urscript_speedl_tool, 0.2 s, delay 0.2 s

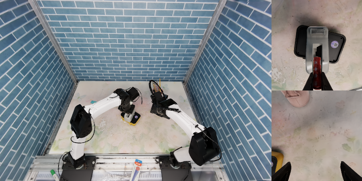R 191 747 432, 17 90 39, 92 -1 -38, 87. L -48 760 442, 7 98 16, 93 0 -37, 13. Camera 899, 1 76 65, 100 -1 0

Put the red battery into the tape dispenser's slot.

speedl(in_tool([0.000, 0.000, 0.000, 0.00, 0.00, 0.00]), a=5) # right
rq_move(13) # right
speedl(in_tool([-0.005, -0.001, 0.019, 0.00, 0.00, 0.00]), a=5) # left
rq_move(255) # left
